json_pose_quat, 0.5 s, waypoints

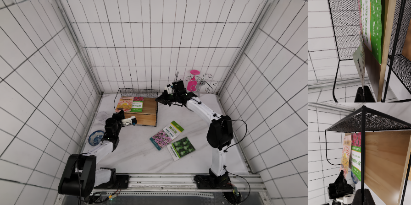R 452 29 244, 29 82 -49, -2 -51 -86, 5. L 383 269 195, 99 -7 -16, -15 2 -99, 2. Camera -124 47 889, 65 0 -76, 0 -100 0
{"right": {"position": [0.452, 0.029, 0.244], "rotation": [0.490, -0.859, 0.081, -0.125], "gripper": 0.005}, "left": {"position": [0.383, 0.269, 0.195], "rotation": [0.446, -0.515, 0.558, -0.473], "gripper": 0.002}}

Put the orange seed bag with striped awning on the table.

{"right": {"rotation": [0.491, -0.858, 0.087, -0.123], "gripper": 0.000}, "left": {"position": [0.374, 0.248, 0.210], "rotation": [0.431, -0.531, 0.570, -0.455], "gripper": 0.000}}
